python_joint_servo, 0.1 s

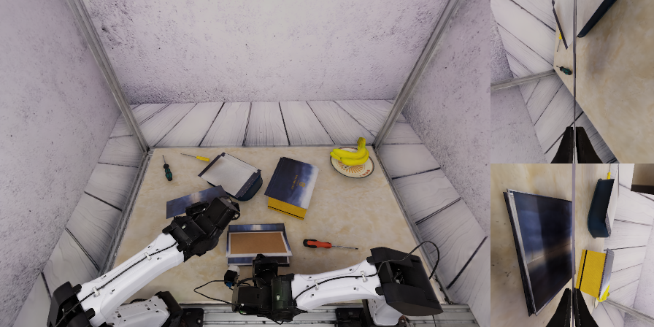R joints 88 98 58 -34 56 -15, 155 25 108, 84 13 -52, 53 -2 85, 2. L joints -44 64 53 -48 -50 39, 271 219 212, 78 31 -55, -51 -19 -84, 1. Camera -130 58 880, 66 1 -75, 0 -100 -2
right.servo_j([1.535, 1.706, 1.016, -0.585, 0.981, -0.258])
right.gripper.move(0.002)
left.servo_j([-0.773, 1.116, 0.926, -0.846, -0.865, 0.674])
left.gripper.move(0.001)

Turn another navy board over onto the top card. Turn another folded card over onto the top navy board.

right.servo_j([1.511, 1.810, 0.973, -0.404, 0.965, -0.290])
right.gripper.move(0.014)
left.gripper.move(0.000)
